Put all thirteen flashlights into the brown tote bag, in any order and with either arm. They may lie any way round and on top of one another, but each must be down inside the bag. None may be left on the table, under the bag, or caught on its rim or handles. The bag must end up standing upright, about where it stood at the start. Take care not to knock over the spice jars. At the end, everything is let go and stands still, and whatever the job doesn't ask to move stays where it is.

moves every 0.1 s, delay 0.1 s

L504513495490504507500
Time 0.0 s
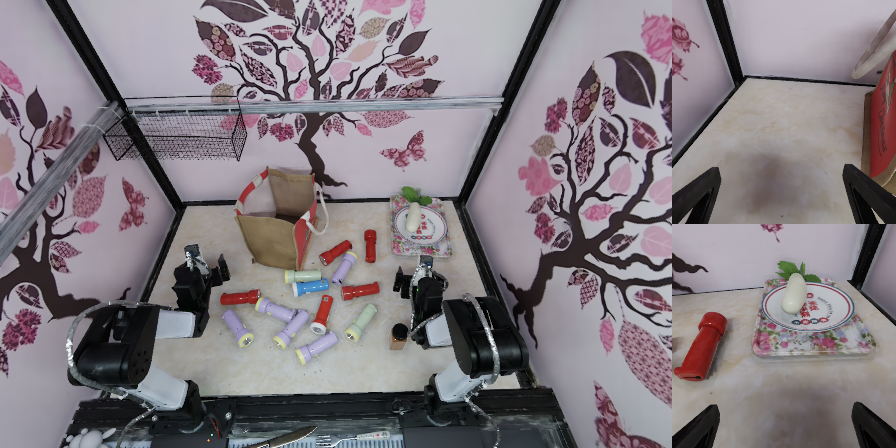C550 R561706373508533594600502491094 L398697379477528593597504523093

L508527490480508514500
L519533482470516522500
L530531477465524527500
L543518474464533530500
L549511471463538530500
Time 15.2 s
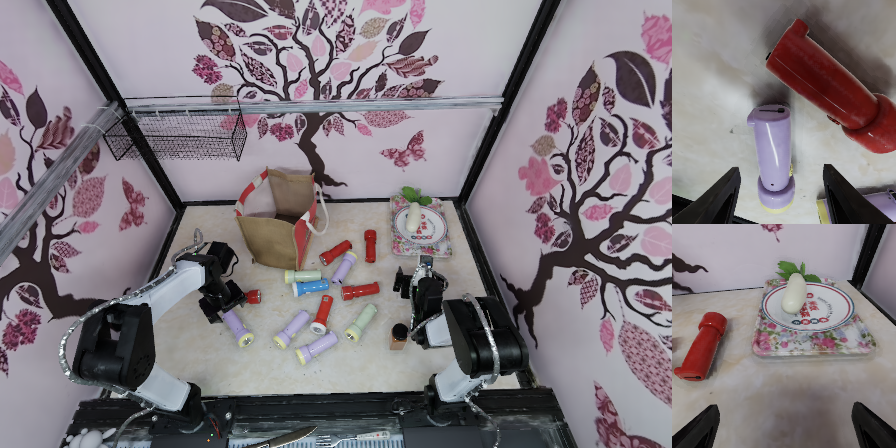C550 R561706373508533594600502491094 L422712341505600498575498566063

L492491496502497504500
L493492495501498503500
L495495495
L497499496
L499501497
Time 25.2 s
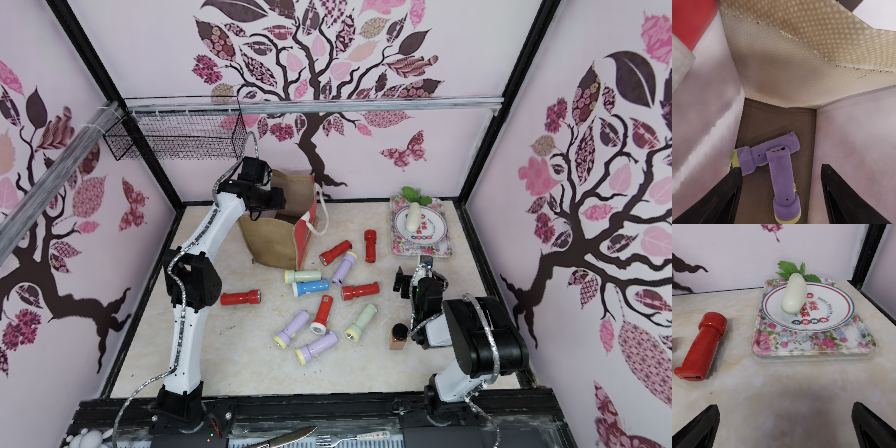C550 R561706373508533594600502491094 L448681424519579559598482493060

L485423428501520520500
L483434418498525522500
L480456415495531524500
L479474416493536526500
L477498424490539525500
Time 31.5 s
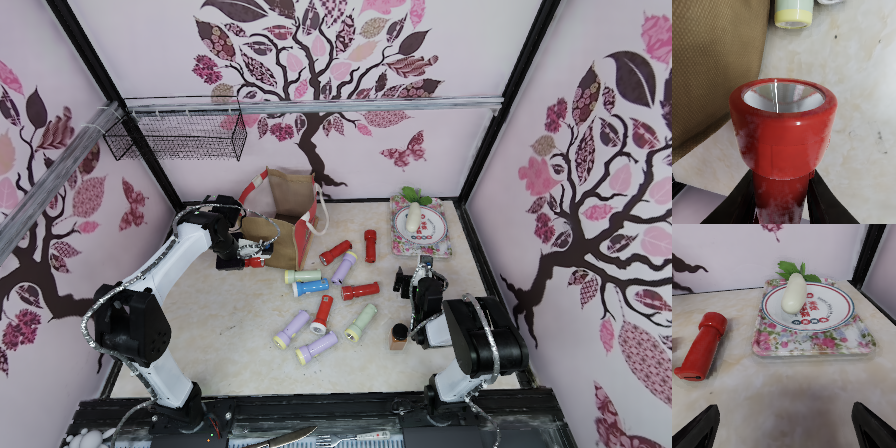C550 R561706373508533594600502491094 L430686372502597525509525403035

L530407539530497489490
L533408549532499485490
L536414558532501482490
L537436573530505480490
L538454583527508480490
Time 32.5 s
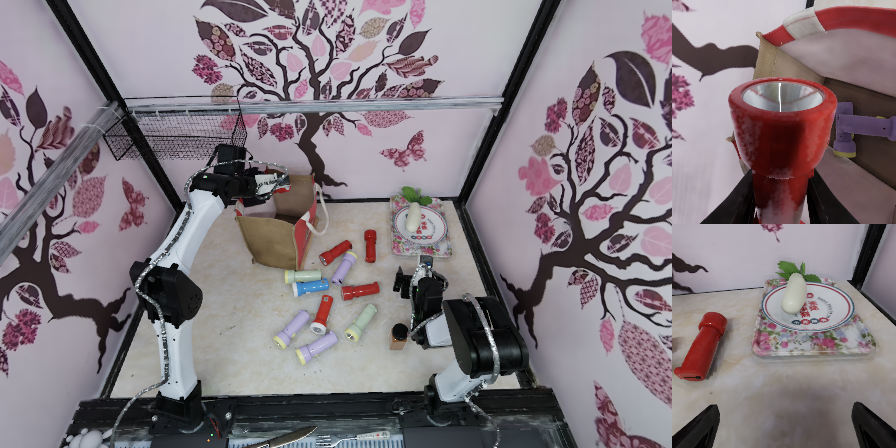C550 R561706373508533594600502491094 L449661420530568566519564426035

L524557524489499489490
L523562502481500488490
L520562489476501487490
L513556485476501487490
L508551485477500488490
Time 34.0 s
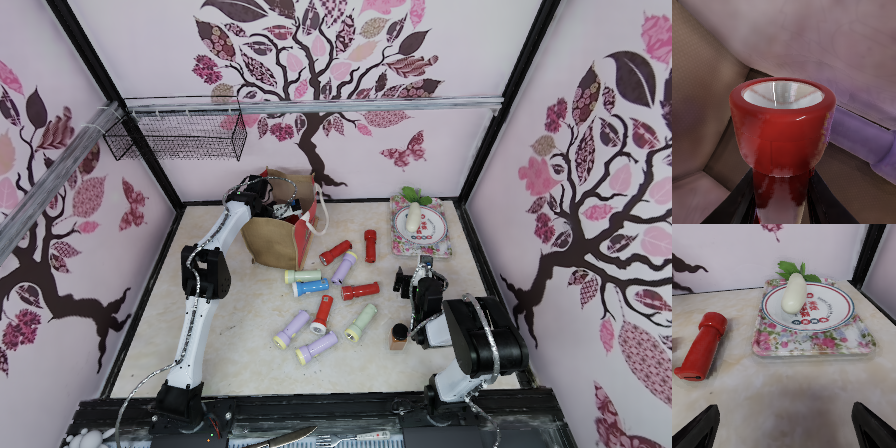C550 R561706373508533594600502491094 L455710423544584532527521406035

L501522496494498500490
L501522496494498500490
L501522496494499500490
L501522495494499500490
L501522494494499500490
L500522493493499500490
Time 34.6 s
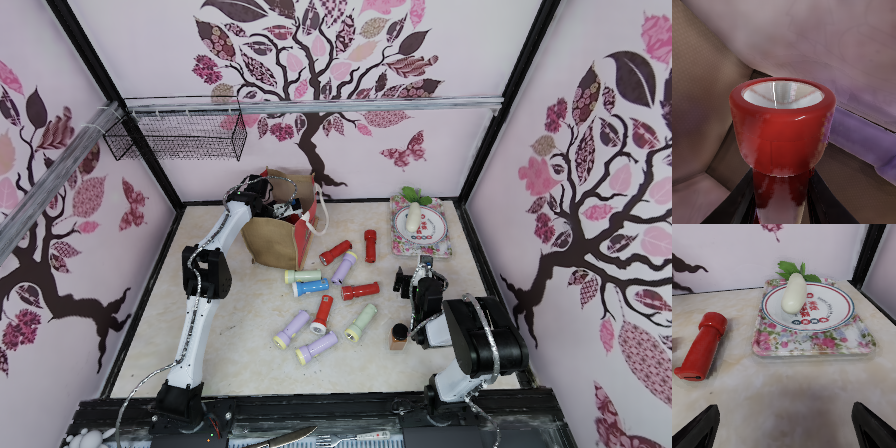C550 R561706373508533594600502491094 L455710424544584533528522406035

L500522493493499500490
L501506494496499500534
L501491495499499500534
L501491495499499500529
L502485499
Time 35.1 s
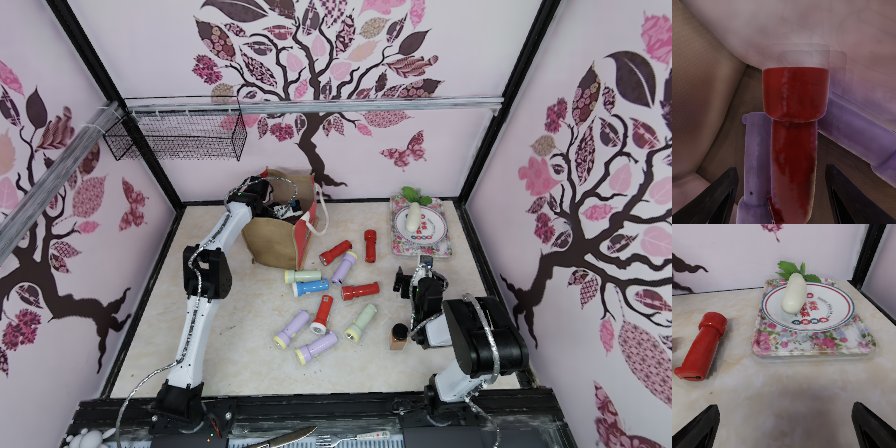C550 R561706373508533594600502491094 L455712422544585530528518406067

L500477503505499500500
L497471504506498500500
L490449515514492504500
L484425528523486507500
L488394536533482508500
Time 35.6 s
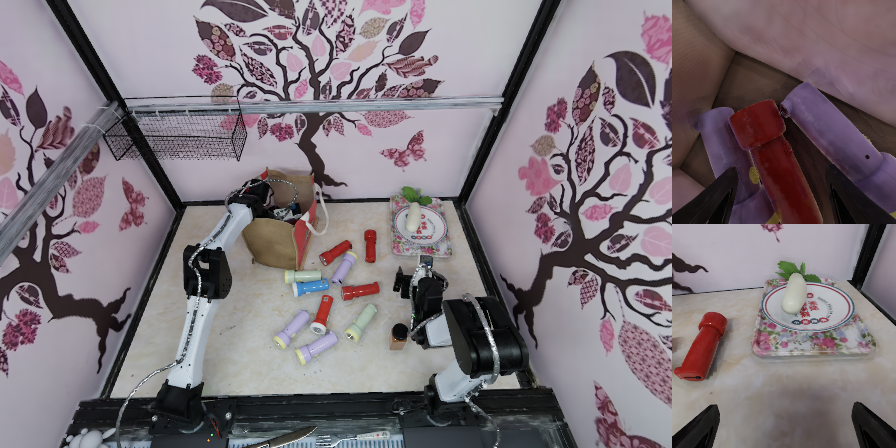C550 R561706373508533594600502491094 L453714422540587529531517406067

L497369540542481507500
L505361530542482504500
L514364518539485501500
L513378497529489498500
L507389481521491495500
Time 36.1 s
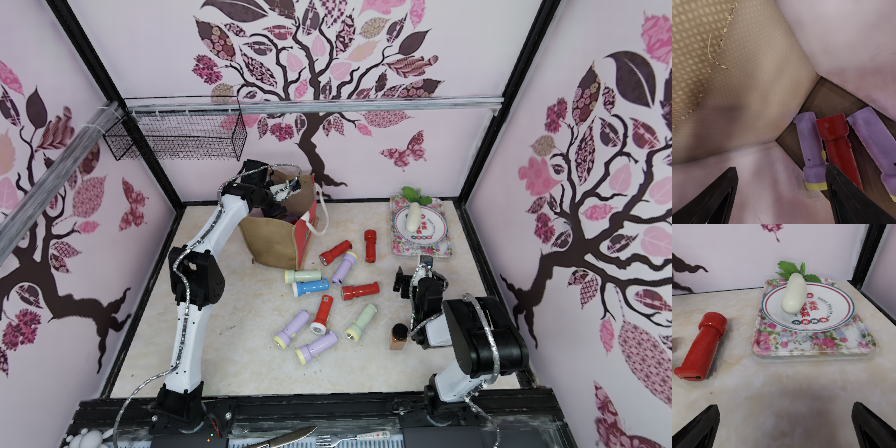C550 R561706373508533594600502491094 L453683430524575562543549424067

L500405459510492495500
L498415442502492495500
L499434425495493496500
L504451413490494497500
L505475409485493498500
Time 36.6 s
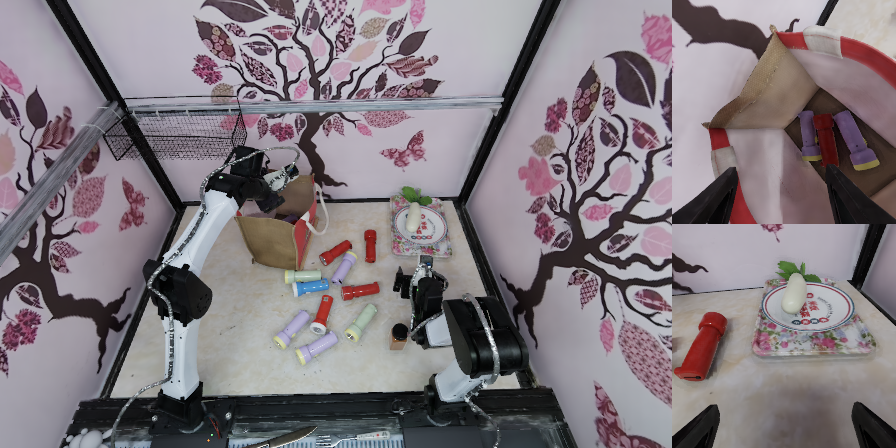C550 R561706373508533594600502491094 L454661413521573565550549429067

L504490413483491498500
L504506419481489498500
L504515423480487498500
L507521428481486499496
L509523431482485499500
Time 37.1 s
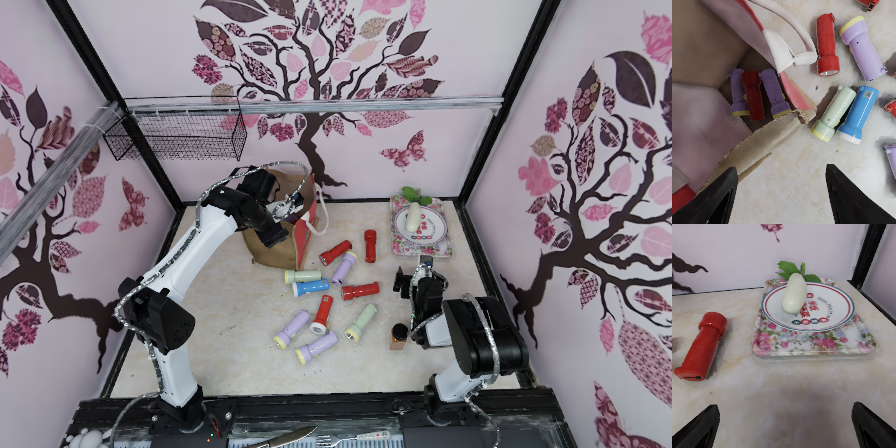C550 R561706373508533594600502491094 L459669381516590540556525421067

L511526435484484499495
L511528439485483499500
L512531443487481499500
L514532446489480499500
L515533449492482499500
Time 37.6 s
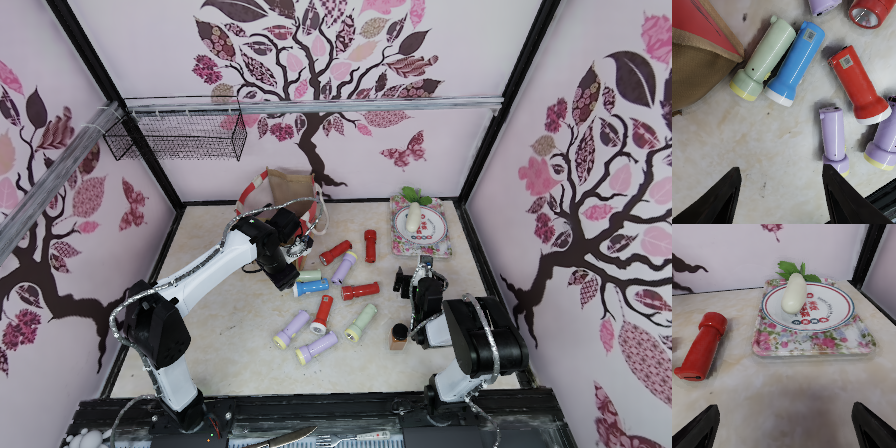C550 R561706373508533594600502491094 L463693352503600508570504429062

L518532454495485498500
L515527465498490497500
L513522474500494496500
L508512487502496496500
L506506493503498496500
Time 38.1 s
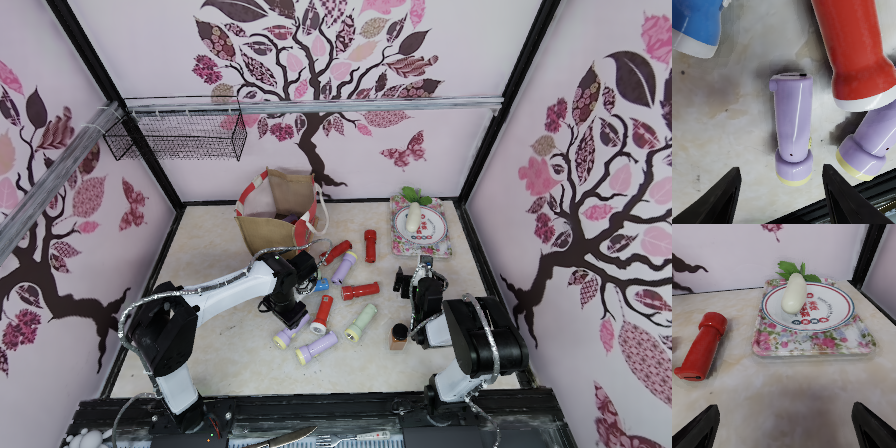C550 R561706373508533594600502491094 L465711334496600495577500436062

L506496500504499496500
L507492501505500496500
L507489503505500496500
L507489502504500496500
L506489502504500496500
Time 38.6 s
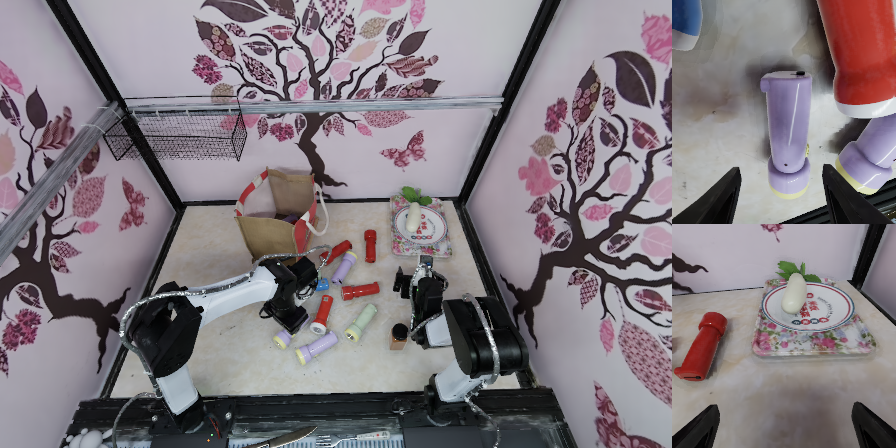C550 R561706373508533594600502491094 L465713334497600496578500437062

L505489502504501496500
L505489502504501497500
L504490501503501497500
L502493501
L501496501
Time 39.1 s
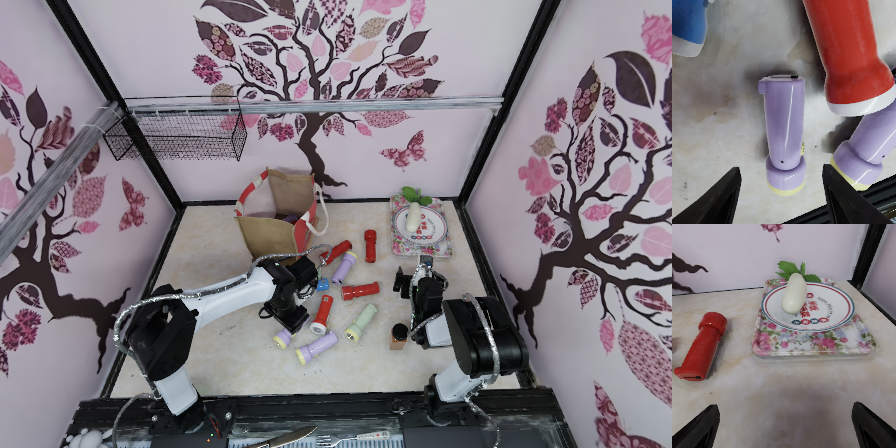C550 R561706373508533594600502491094 L466711334500600499577499437062

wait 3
L500510499
L500521497
L499534496500499501500
L501541497
L502540500
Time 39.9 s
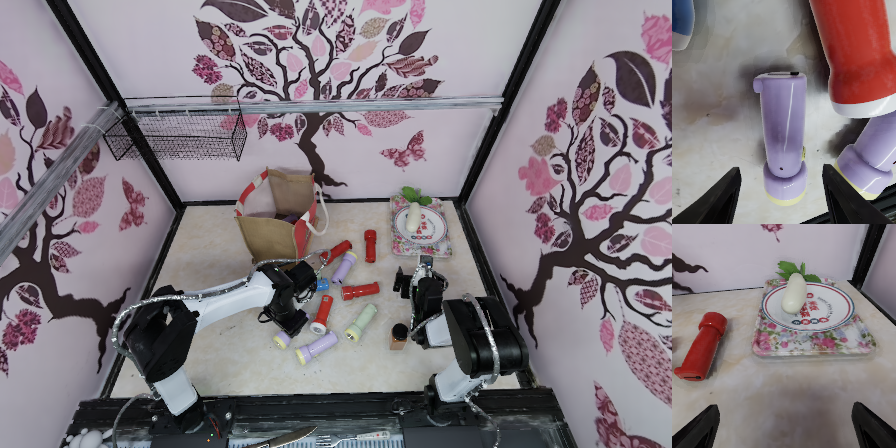C550 R561706373508533594600502491094 L465715332500600499577499437062

L503538502
L502527503
L503519502
L501513501500500500460
L499511499499500501460
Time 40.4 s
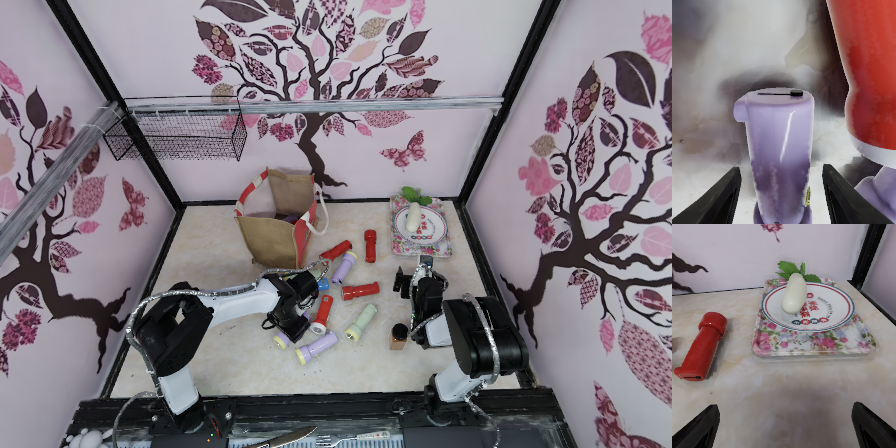C550 R561706373508533594600502491094 L466724333501600500578499437053

L497511497498500502460
L497511497498500502467
L497511497498500502467
L497511497498500502467
L497510497498500502490
L497510497498500502490
L497510497498500502490
L497510497498500502490
L497510497498500502490
L497510497498500502490
L497510497498500502490
L497510497498500502490
L493499494497501504490
L489488491496502505490
L490470496497506504490
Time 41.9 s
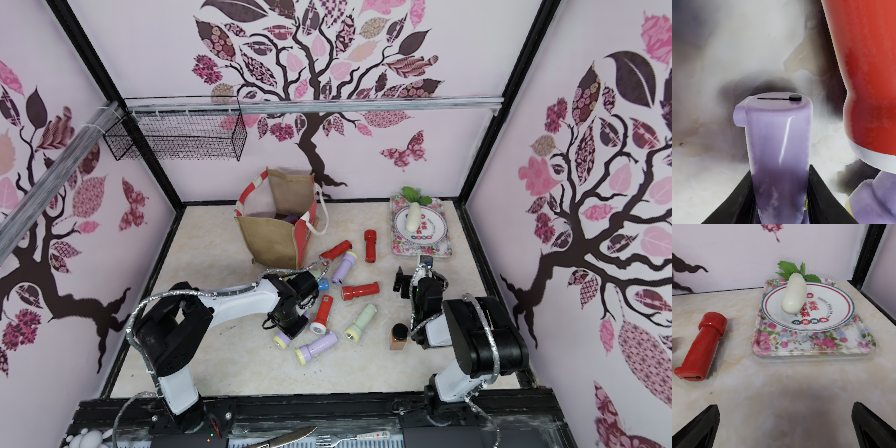C550 R561706373508533594600502491094 L467724333501600500578499437034

L491453501499511504490
L498432520506515499490
L502419537512517494490
L498415548516517493490
L493417551518517495490
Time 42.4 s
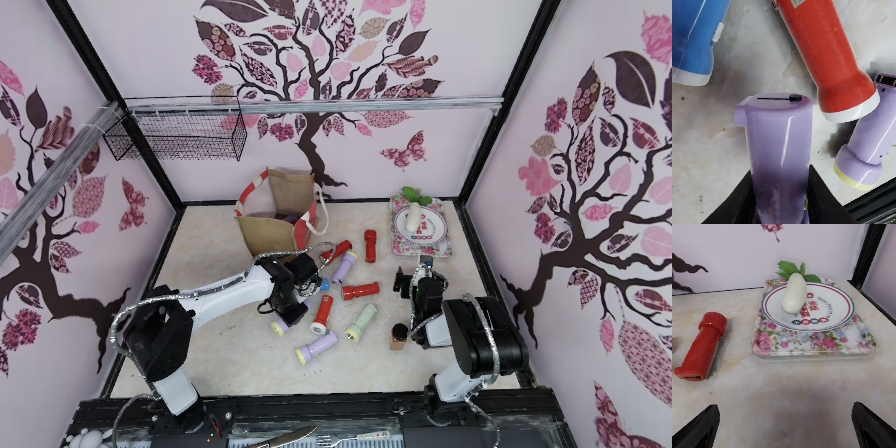C550 R561706373508533594600502491094 L469706339505600505570500428034

L490420551521518497490
L489420551523519498490
L488419554527519498490
L488416557530519499490
L488417561533520502490
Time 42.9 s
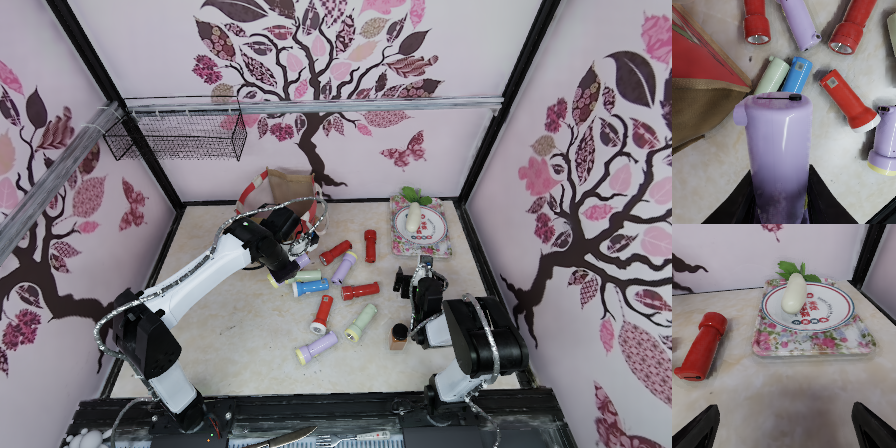C550 R561706373508533594600502491094 L467678361516594529556515419034

L489418565535520504490
L491426573536520507490
L493436581537519508490
L496451589534515507490
L498460593533512504490
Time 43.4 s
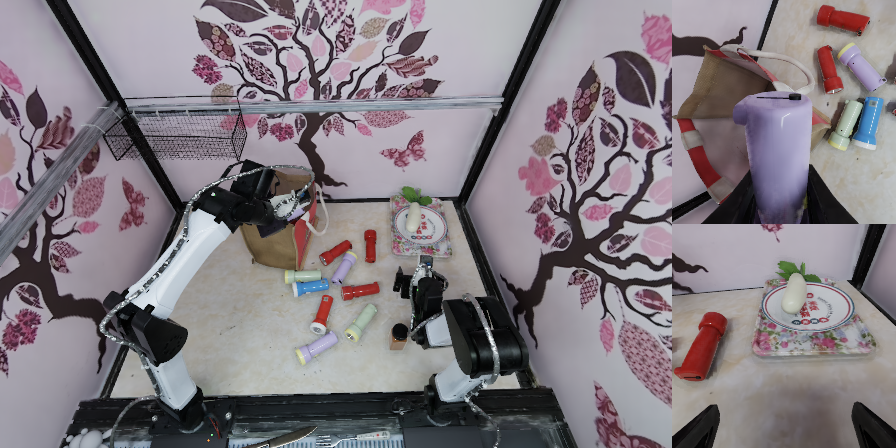C550 R561706373508533594600502491094 L464651386524578559538548421034

L499478593528508499490
L500493589522507494490
L498518576512505491490
L497534567505504489490
L495553544496505492490
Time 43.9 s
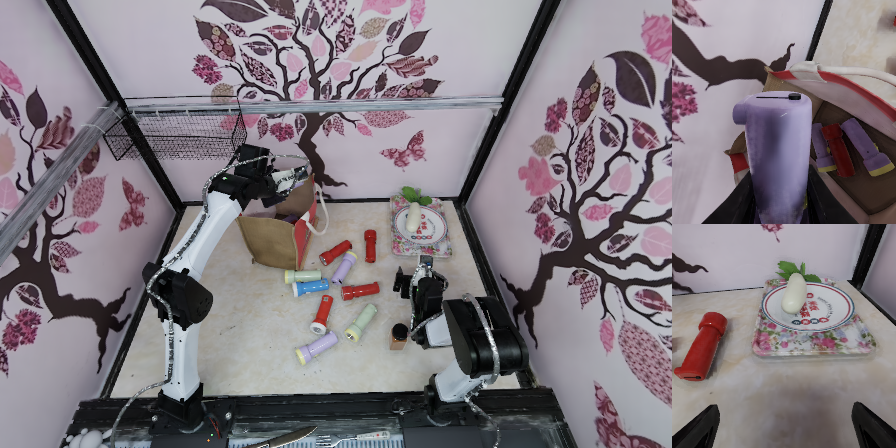C550 R561706373508533594600502491094 L460658418527566570534561428034

L494562529489506494490
L493565510484507496490
L491566499481509498490
L489562491481508499490
L488556491482507499490
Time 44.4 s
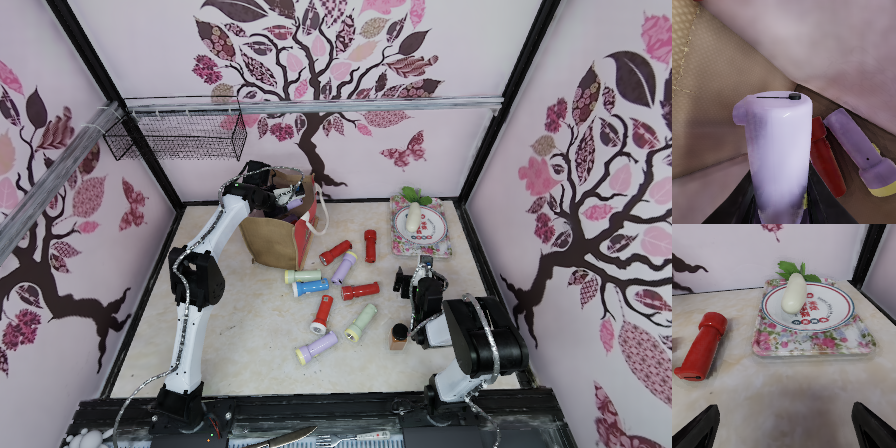C550 R561706373508533594600502491094 L455693424532582548532538413034

L491545494486505498490
L494535498490504498490
L498527501494503498490
L501523504496503498490
L501521504498503498490
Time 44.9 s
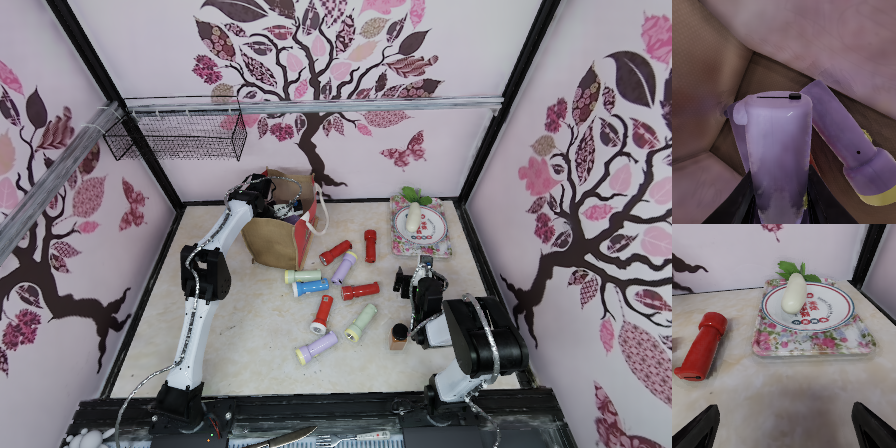C550 R561706373508533594600502491094 L453709422533588534530525408034

L500523502497502499490
L498517501
L499511502
L499505503
L499500503
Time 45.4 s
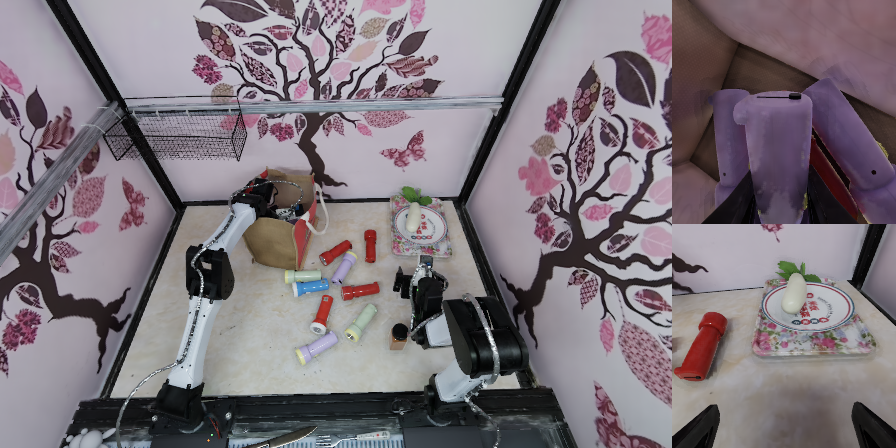C550 R561706373508533594600502491094 L453715422533589531529521407034

L499500503
L499500503
L499500503
L499500503
L500500502
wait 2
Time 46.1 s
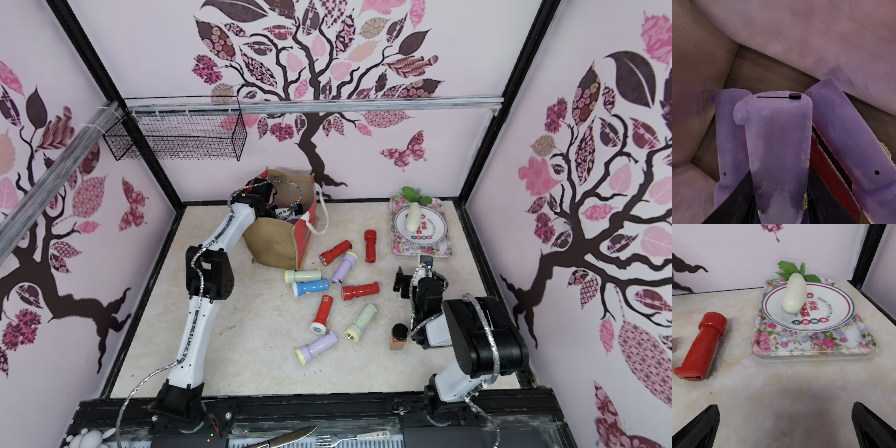C550 R561706373508533594600502491094 L453715422534589531528522407034

hold
L500500501500500500528
L500500501500500500528
L500500500500500500524
L499504497
L499504497
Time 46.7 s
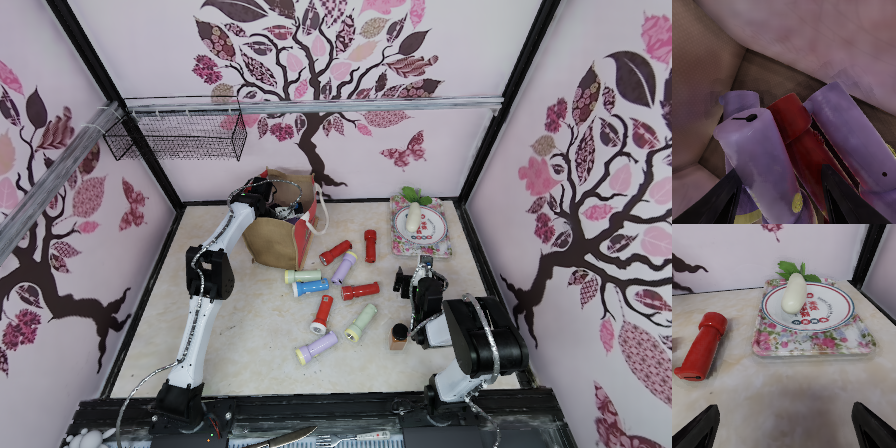C550 R561706373508533594600502491094 L453714424535588532528523407060

L500504497
L497498497499499501500
L495492498500498501500
L489470508507490503500
L484449518514483505500
L487420525523477504500
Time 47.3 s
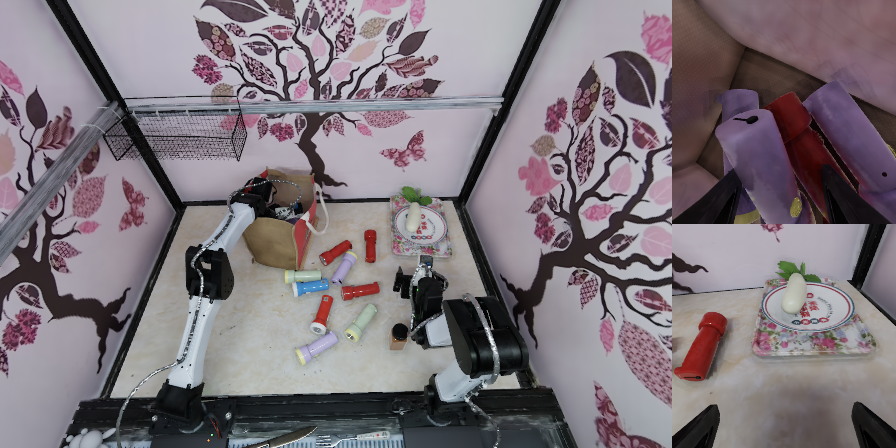C550 R561706373508533594600502491094 L453714424533588533530523408060

L496393532531475502500
L507375529535478496500
L518369523536482491500
L516382505528486489500
L508396493521486488500
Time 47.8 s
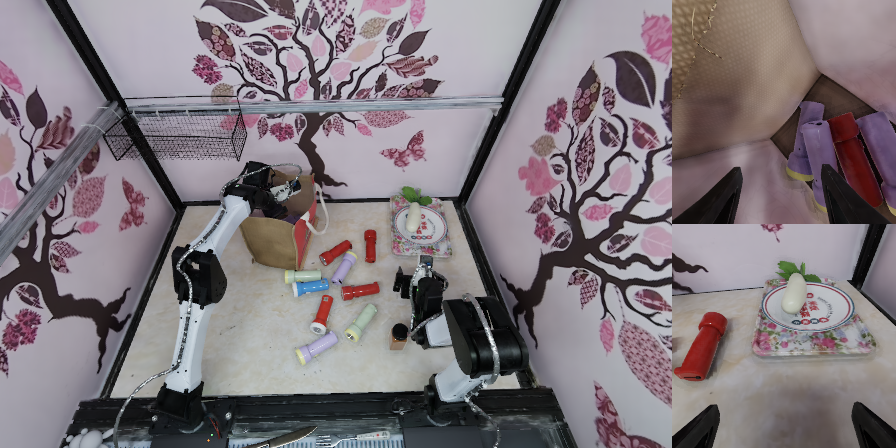C550 R561706373508533594600502491094 L453682430523573564550547427060

L504413470509485490500
L505423452501485491500
L512437430492485491500
L518449414486485490500
L517468407480483490500
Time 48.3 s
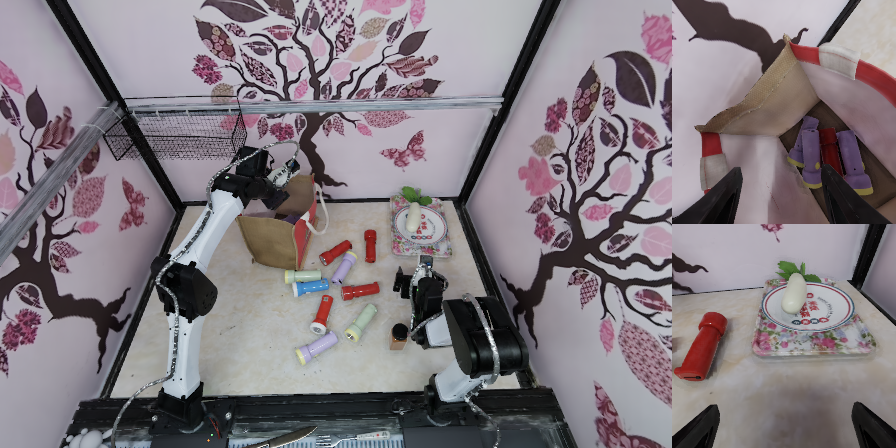C550 R561706373508533594600502491094 L458661417523571567562542434060

L514482407477482490500
L512502413474479492500
L512515417473477493500
L515527424473476495500
L518533430474476497500
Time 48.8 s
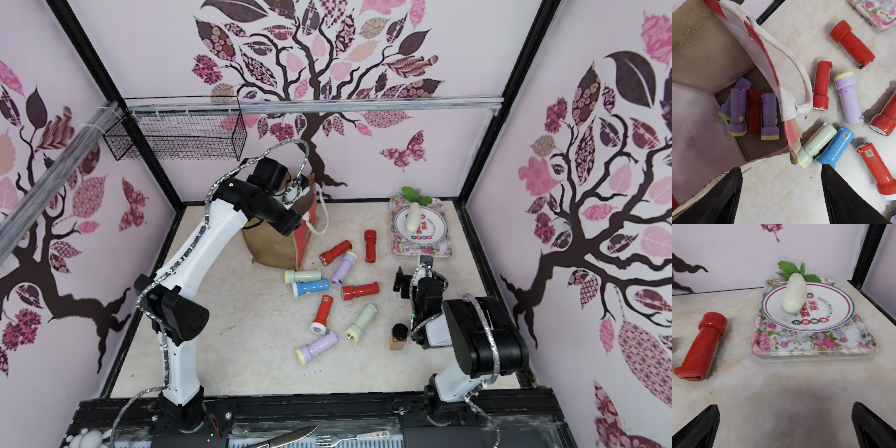C550 R561706373508533594600502491094 L469662385522587544576513436060

L522536439476475499500
L525539446478475500500
L529546452480474502500
L531558456480474504500
L530566460482477506500
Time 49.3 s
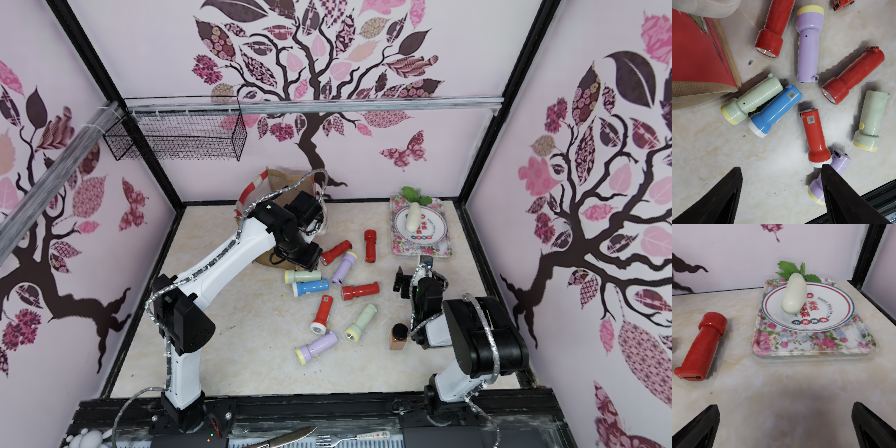C550 R561706373508533594600502491094 L480681362514597518589496454060

L528567464486480507500
L521556473492486506500
L516546480496490505500
L506531488498494503500
L500520493500495503500
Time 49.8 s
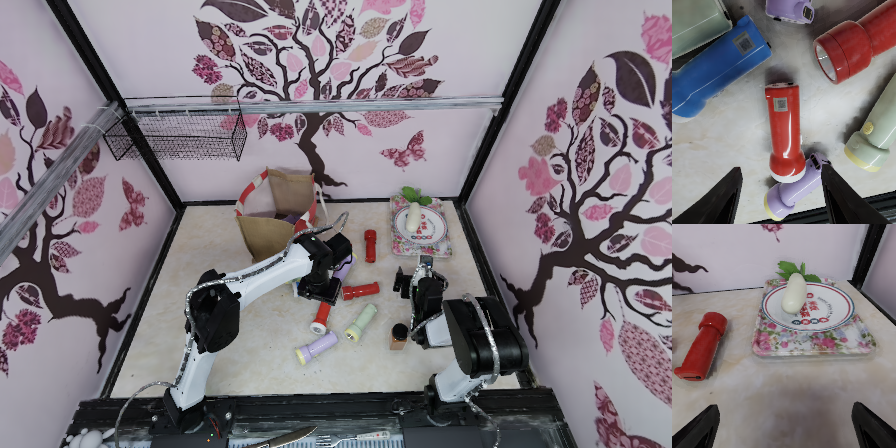C550 R561706373508533594600502491094 L489707347502600498595497469060

L499509497501497502500
L500502499502498502500
L500500500502498502500
L499500499502498502500
hold
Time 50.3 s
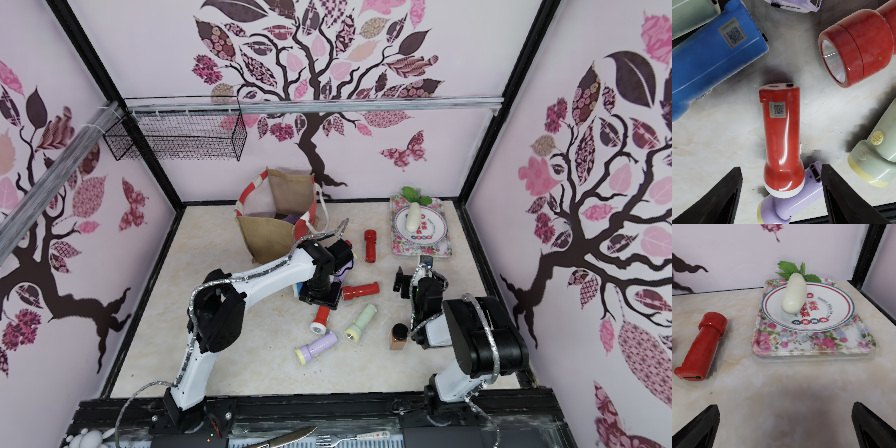C550 R561706373508533594600502491094 L489711347502600497596497471060

L499499499
L498499499
L497499500
L497499501
L497498501
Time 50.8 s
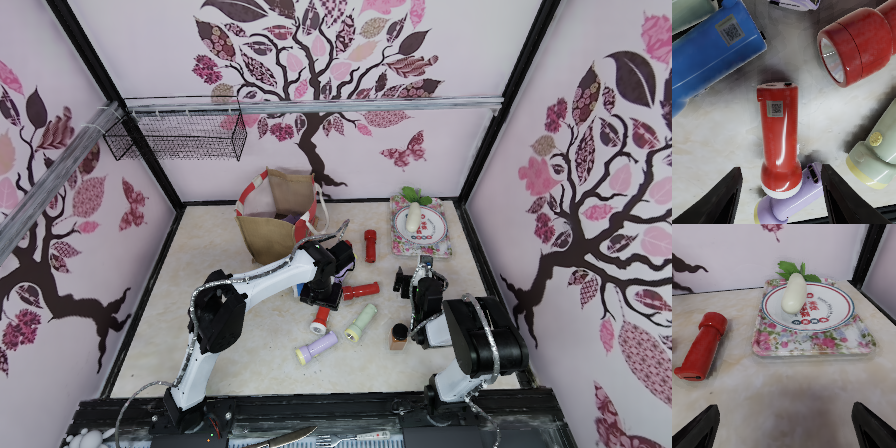C550 R561706373508533594600502491094 L489711346501600498596499473060

L498498501
L499498500
L499498499
L500498499
L500498499
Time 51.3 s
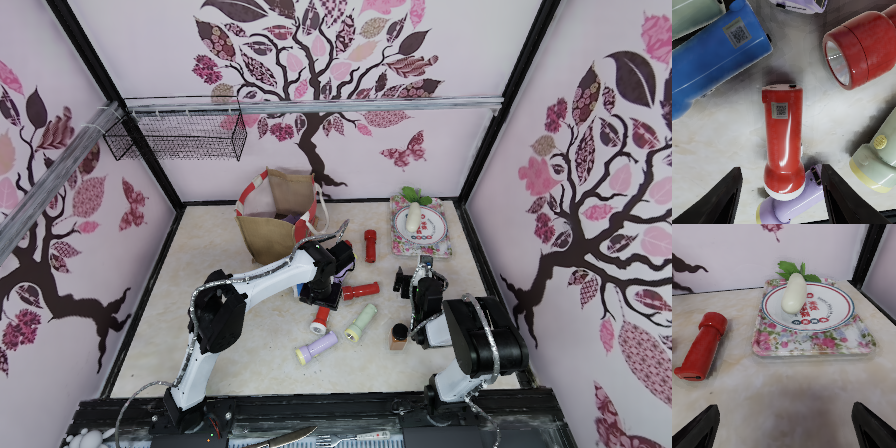C550 R561706373508533594600502491094 L489711346500600499596500473060

L500498499
L500498499
L500498500
hold
L500498500
L500498500
L501498500
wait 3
L501508500
L502518500
L502530500500499499500
L504537502
L506536503
L507534504
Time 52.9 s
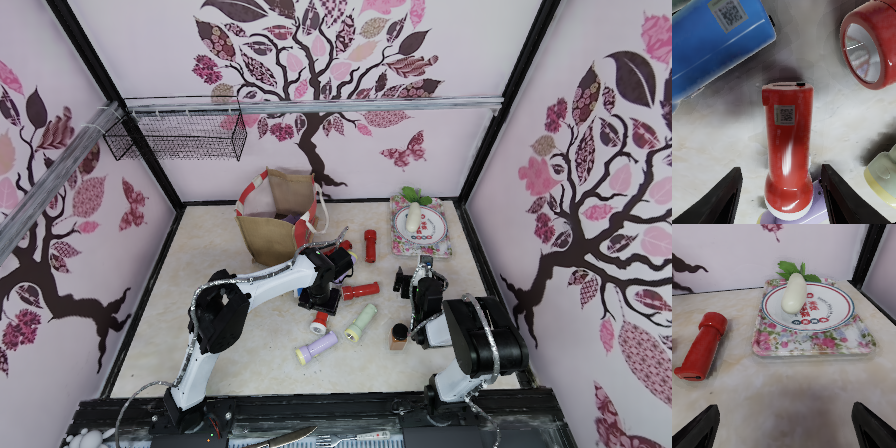C550 R561706373508533594600502491094 L488717345499600498596501473060

L507528504
L505524503
L504518502
L503516500
L501515500
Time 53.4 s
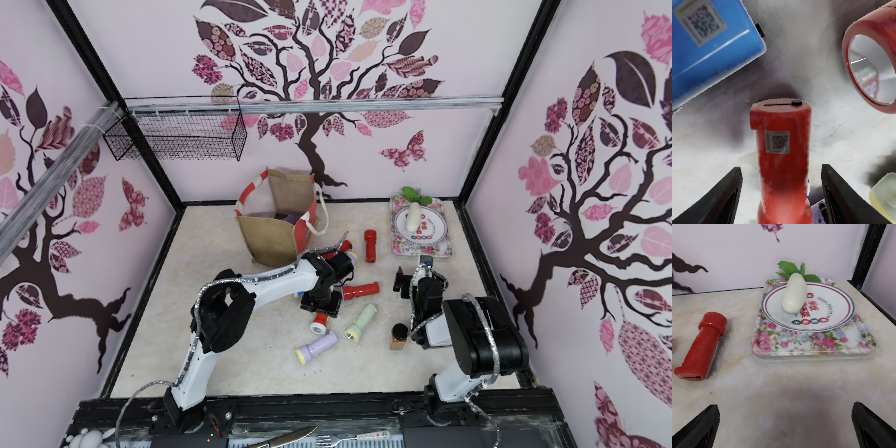C550 R561706373508533594600502491094 L489722346501600500596499473060

L501515499
L500515499
L500515499
L500513498
L500508499
L501503499
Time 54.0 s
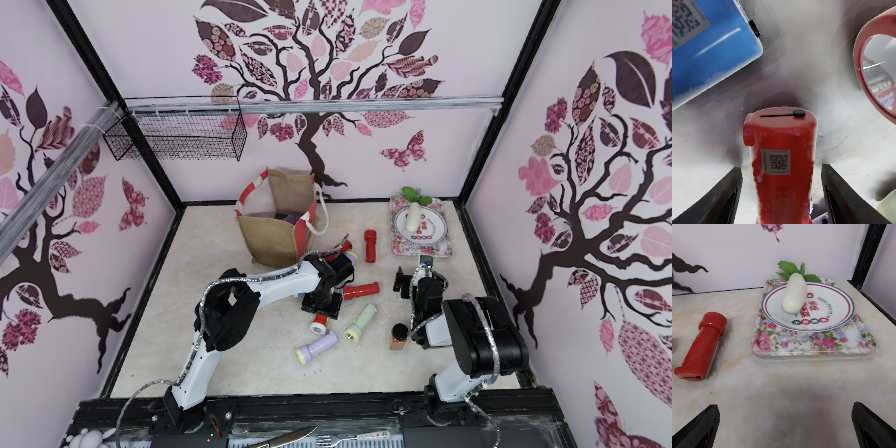C550 R561706373508533594600502491094 L489725346500600499596500474060

hold
hold
hold
hold
hold
L500499500500500500460
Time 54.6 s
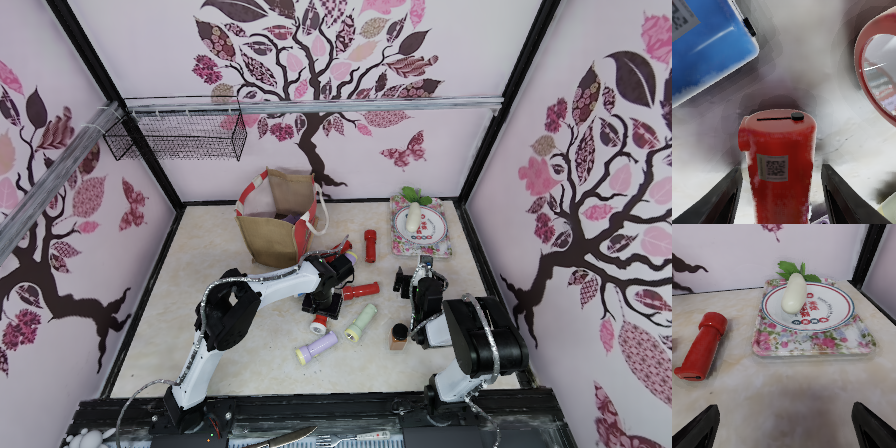C550 R561706373508533594600502491094 L489726346501600499597499474060

L500499500500500500460
L500499500500500500460
L500499500500500500466
L500499500500500500466
L500499500500500500466
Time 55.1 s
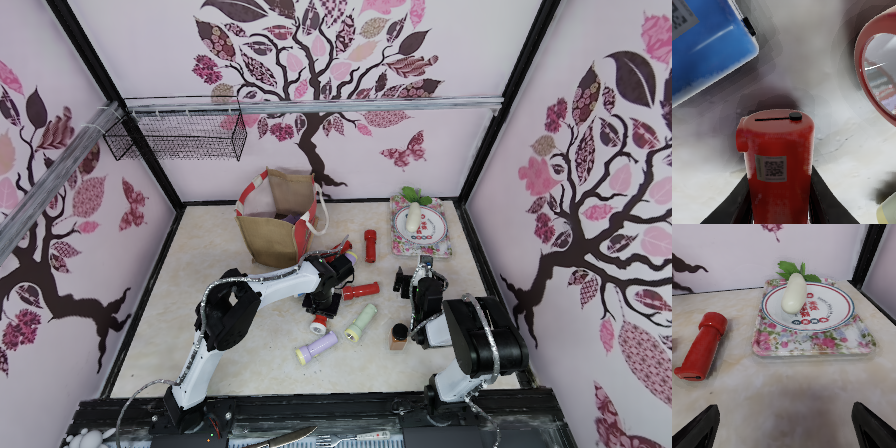C550 R561706373508533594600502491094 L489726346501600499597499474035

L493493498498503503490
L486486497497505505490
L482468504498511504490
L481451513499517502490
L483427527506522497490
L484409536512526492490
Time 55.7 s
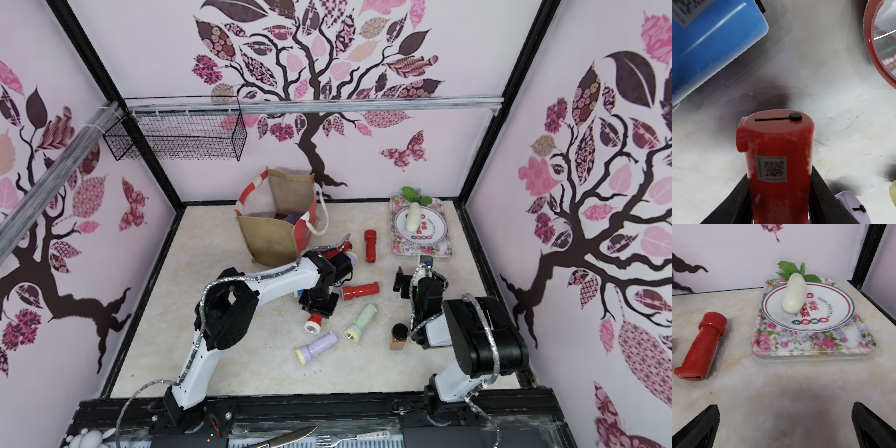C550 R561706373508533594600502491094 L486721346496600495594502465035

L483397539518529490490
L483393540522531490490
L482396542527531492490
L481400543531532494490
L479402547536533498490
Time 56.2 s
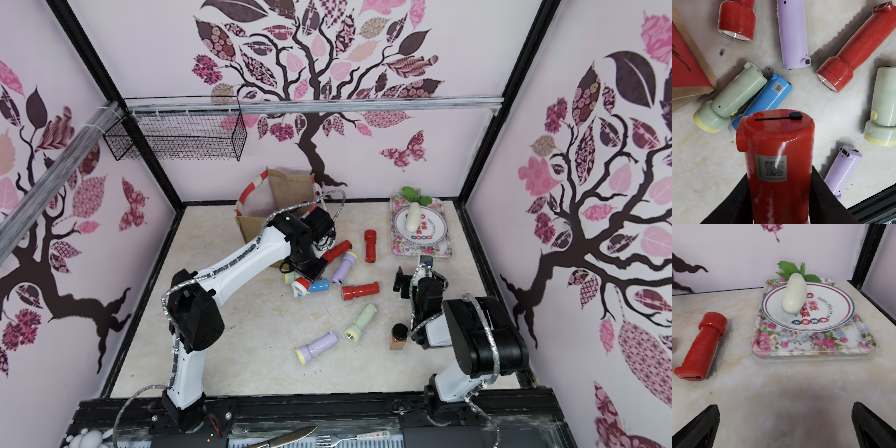C550 R561706373508533594600502491094 L482687361512598515578500438035

L479400553541533500490
L480398562546534504490
L481397570551534507490
L484408580552531508490
L486420586551527509490
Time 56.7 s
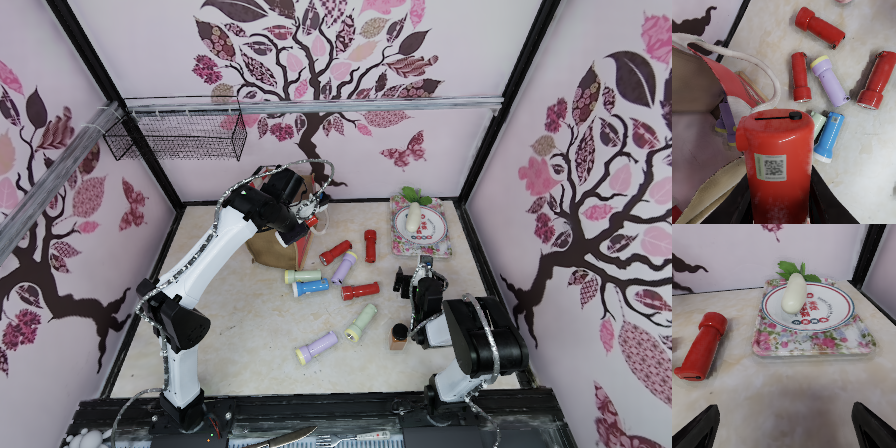C550 R561706373508533594600502491094 L475657381524584548550532420035

L489449591543520504490
L493474595535515499490
L493508589521509492490
L492525582512505487490
L490542560501504486490
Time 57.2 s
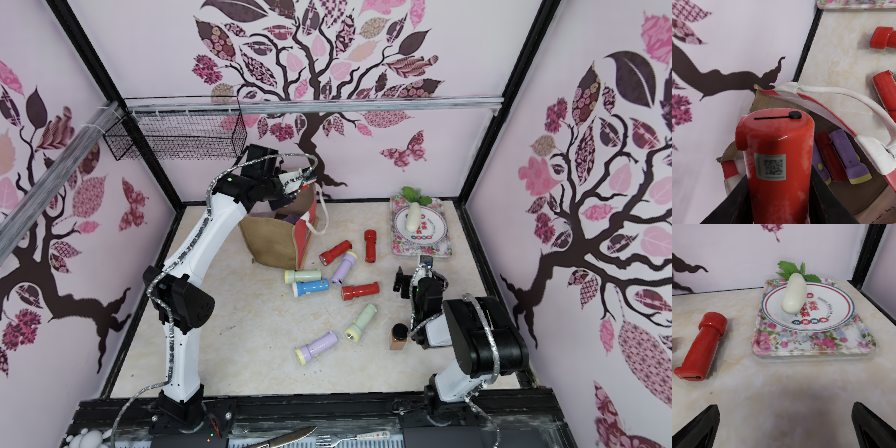C550 R561706373508533594600502491094 L467655413531567568536558427035

L489552542493504488490
L488558517486507492490
L488562501481510495490
L486557490480511497490
L484550487481511498490
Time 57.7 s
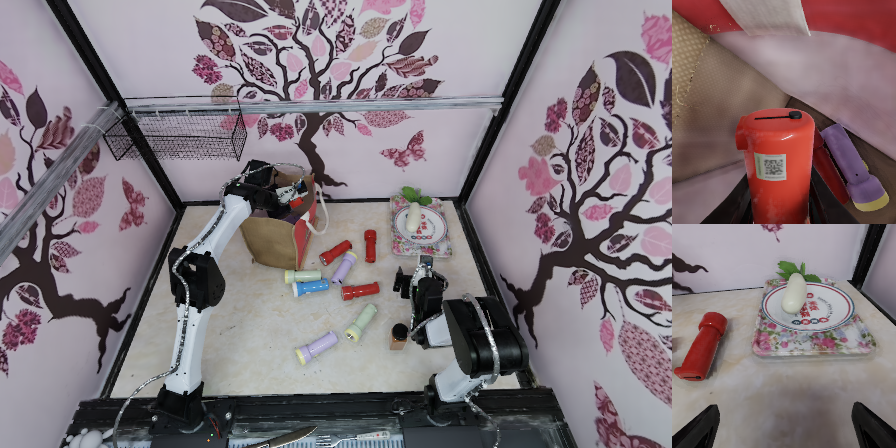C550 R561706373508533594600502491094 L460688423537579549537536415035

L487538491486509498490
L491528495491507497490
L497522500495506497490
L501518504498504497490
L503513507500504497490
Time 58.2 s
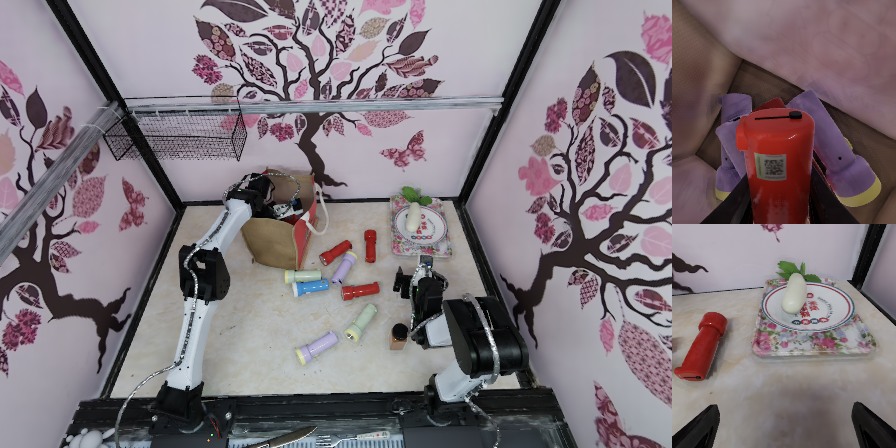C550 R561706373508533594600502491094 L455707419539588529531517407035

L503515506500503497490
L502512505500503498490
L502505505501502498490
L502496506503502497490
L502492507504502497490
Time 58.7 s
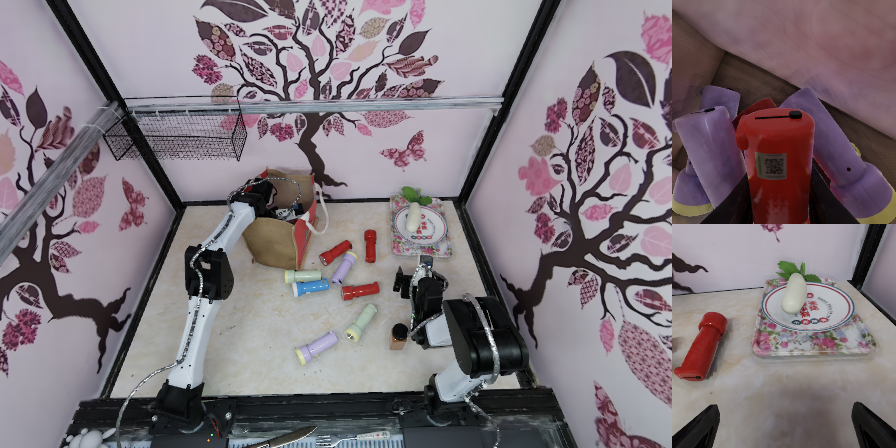C550 R561706373508533594600502491094 L456713418539589525531513406035

L502491507504502497490
L502491507504502497490
L501492507504502497490
L500494505503502498490
L499497504
